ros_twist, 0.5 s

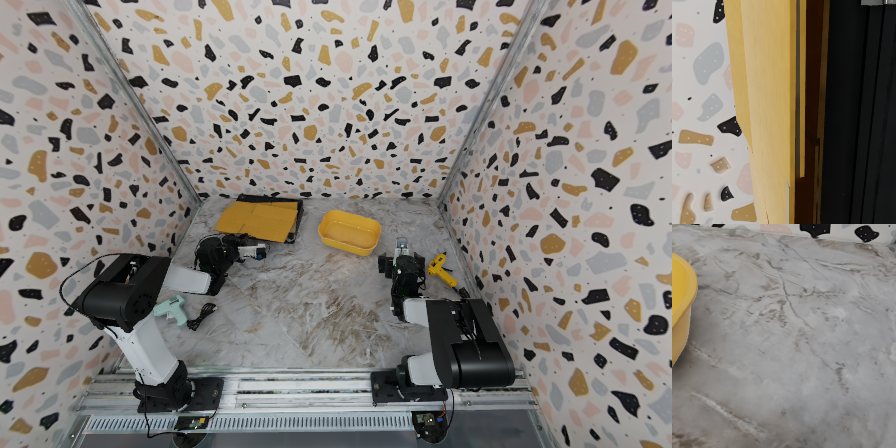R 369 -342 98, 90 -23 -37, -17 -97 19, 94. L 473 219 85, 93 -21 -29, -28 6 -96, 3. Camera -62 -91 791, 64 -3 -77, -3 -100 2

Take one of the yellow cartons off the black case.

right_twist: {linear: {x: 0.000, y: 0.000, z: 0.000}, angular: {x: 0.00, y: 0.00, z: 0.00}}
right_gripper: {position: 0.094}
left_twist: {linear: {x: -0.012, y: 0.003, z: 0.100}, angular: {x: 0.02, y: 0.09, z: 0.01}}
left_gripper: {position: 0.000}
